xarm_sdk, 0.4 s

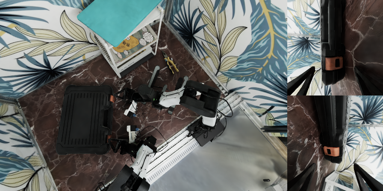R 393 20 73, 57 75 -33, 23 24 94, 94. L 210 166 56, 80 50 -34, -20 -31 -93, 92. Camera 177 24 814, 20 -16 -97, -56 -83 2
right.set_servo_cartesian([392.8, 19.9, 73.3, 109.1, -2.0, 142.1])
right.set_gripper_position(848)
left.set_servo_cartesian([210.3, 165.5, 56.4, -110.0, -8.1, -55.0])
left.set_gripper_position(834)

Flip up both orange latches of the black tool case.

right.set_servo_cartesian([395.7, 33.1, 66.9, 106.5, -0.5, 146.0])
right.set_gripper_position(850)
left.set_servo_cartesian([210.2, 166.1, 56.8, -109.9, -7.8, -55.1])
left.set_gripper_position(846)
